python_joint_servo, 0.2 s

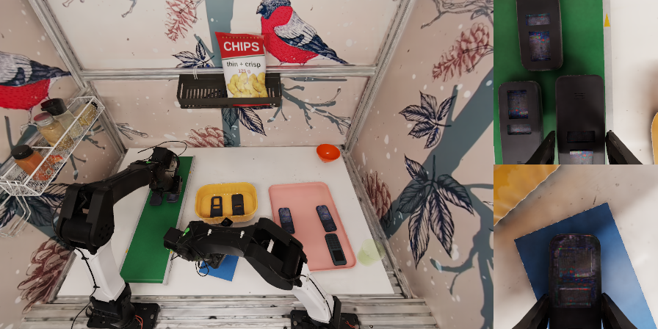R joints 71 123 92 -62 25 104, 199 38 38, 37 -20 -91, -55 -83 -4, 46. L joints -8 108 78 -37 -3 -8, 434 249 74, 38 1 -92, 1 -100 -1, 46. Camera -131 -86 847, 68 4 -74, 4 -100 -1
right.servo_j([1.241, 2.152, 1.598, -1.076, 0.441, 1.812])
right.gripper.move(0.046)
left.servo_j([-0.138, 1.888, 1.356, -0.641, -0.044, -0.143])
left.gripper.move(0.046)

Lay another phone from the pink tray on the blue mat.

right.servo_j([1.247, 2.184, 1.588, -1.074, 0.445, 1.820])
right.gripper.move(0.035)
left.servo_j([-0.134, 1.916, 1.345, -0.636, -0.035, -0.161])
left.gripper.move(0.035)
